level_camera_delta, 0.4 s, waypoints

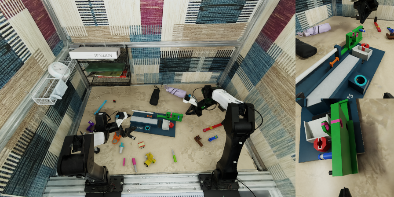R 258 769 497, -68 73 -5, 26 30 92, 0. L -108 738 415, 89 22 41, 42 2 -91, 89. Camera 863, -1 78 63, 100 1 0

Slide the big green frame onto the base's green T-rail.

R541513495540498519500 L500499500500500500500
